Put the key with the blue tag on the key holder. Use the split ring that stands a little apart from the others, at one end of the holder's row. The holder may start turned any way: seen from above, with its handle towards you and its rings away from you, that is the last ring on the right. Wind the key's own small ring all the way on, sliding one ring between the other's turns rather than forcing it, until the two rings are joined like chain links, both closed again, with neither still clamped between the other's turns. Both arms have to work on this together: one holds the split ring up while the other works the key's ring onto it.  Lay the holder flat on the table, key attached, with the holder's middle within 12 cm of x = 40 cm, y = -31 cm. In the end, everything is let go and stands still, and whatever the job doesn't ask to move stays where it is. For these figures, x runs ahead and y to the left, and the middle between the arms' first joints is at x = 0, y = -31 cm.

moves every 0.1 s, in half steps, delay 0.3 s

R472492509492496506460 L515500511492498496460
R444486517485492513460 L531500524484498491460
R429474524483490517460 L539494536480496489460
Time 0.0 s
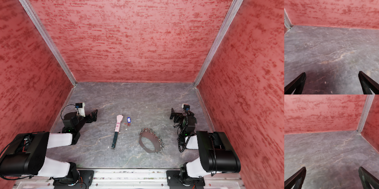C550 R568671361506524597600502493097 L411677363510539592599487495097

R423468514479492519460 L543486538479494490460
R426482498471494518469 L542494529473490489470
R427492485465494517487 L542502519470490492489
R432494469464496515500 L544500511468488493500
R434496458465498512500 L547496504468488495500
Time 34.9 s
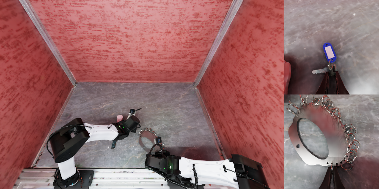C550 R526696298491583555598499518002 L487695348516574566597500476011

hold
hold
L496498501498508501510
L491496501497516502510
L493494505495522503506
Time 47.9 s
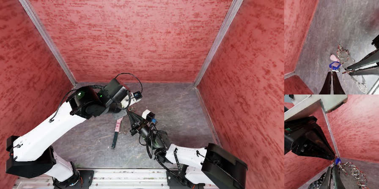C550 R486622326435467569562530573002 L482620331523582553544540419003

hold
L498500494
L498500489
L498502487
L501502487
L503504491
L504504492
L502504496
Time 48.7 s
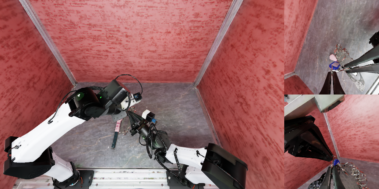C550 R486622326435467569562530573002 L482621329523582552543539419003

hold
hold
hold
hold
hold
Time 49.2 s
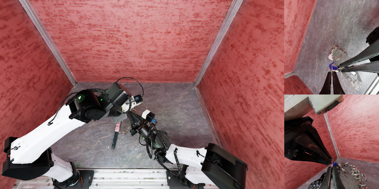C550 R486622326435467569562530573002 L483621328523582552543539419003

L500500500
L502502499
L502504496
L504504495
L504504495
L504504495
L504504495
L505504494
L505504494
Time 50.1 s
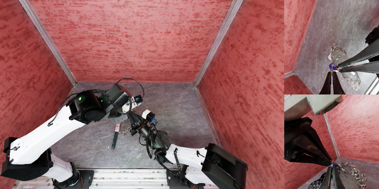C550 R486622326435467569562530573002 L483622327522582553544540419003

L504504495
L504504495
L504504495
L505504494
L504504495
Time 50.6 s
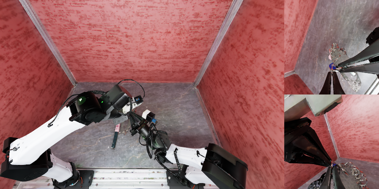C550 R486622326435467569562530573002 L483622327522581554545541420003

L504504495
L504504495
L502502496
L502502496
L502502496
L502502496
L502502496
L502502496
L502502496
L502502496
L502502496
L502502496
L502502496
L502502496
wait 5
L499500496
L495498493
L492498491
L489496488
L486496487
L486498487
L486500490
R501502504 L486498490
R501502504 L486498490
R501502504 L487500492
R502502506 L487500492
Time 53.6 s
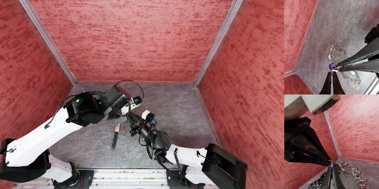C550 R485622325434466567561529574002 L482621326523581554545541420003

R502502506 L487500492
R502502506 L488500494
R502502506 L488500494
R502502506 L488500494
R502502506 L491500494
R505502507 L491500494
R505502507 L492500496
R505502507 L492500496
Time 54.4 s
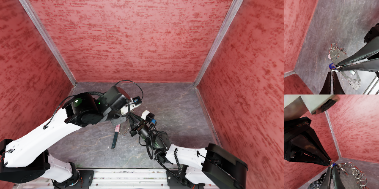C550 R485622324433466566560529575002 L482621325523581554545541420003

R505502507 L491502497
R505502507 L491504497
R505502507 L489504498
R506502508 L489506498
R507502510498506501500 L490506500
R507500510498506501500 L492504498
R507500510498506501500 L492504498
R507500510498506501500 L493504500
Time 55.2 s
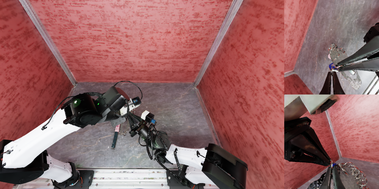C550 R484622324433467566559529575002 L481621325523581554545540420003

R507500510498506501500 L492504498
R507500510498506501500 L492504498
R507500510498506501500 L492504498
R507500510498506501500 L493504500
R507500510498506501500 L497506507
R507500510498506501500 L501506512
R507500510498506501500 L503508515
R507500510498506501500 L507510517
R507500510498506501500 L514510520
R507500507498506501500 L516512520
R507500507 L516512520
R503500505 L514510517
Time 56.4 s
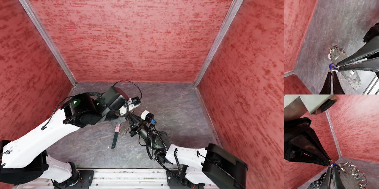C550 R484622324433467566560529575002 L481621325524581553545540420003

L513510515
L512510514
L511510512
L511510512
L512508514
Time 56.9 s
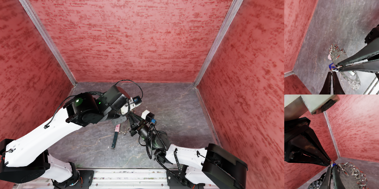C550 R485622325435468568562530573002 L482622326524581553545540420002

L511508512
R498496497 L508508509
R497496495 L506508508
R497496495 L506508508
R495496493 L505508507
